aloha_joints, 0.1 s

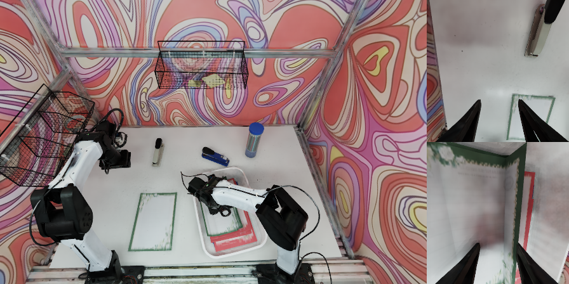R joints 51 107 71 -58 24 36, 253 -98 45, 29 -29 -91, 22 -91 36, 59. L joints 4 102 90 -63 -1 0, 386 338 143, 24 3 -97, 9 -100 -1, 61. Camera -99 -41 883, 64 -1 -77, -1 -100 0
[0.072, 1.786, 1.570, -1.106, -0.015, 0.005, 0.66, 0.897, 1.870, 1.243, -1.005, 0.420, 0.632, 0.64]

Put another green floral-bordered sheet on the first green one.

[0.072, 1.786, 1.570, -1.106, -0.015, 0.005, 0.66, 0.861, 1.829, 1.170, -0.979, 0.351, 0.608, 0.56]
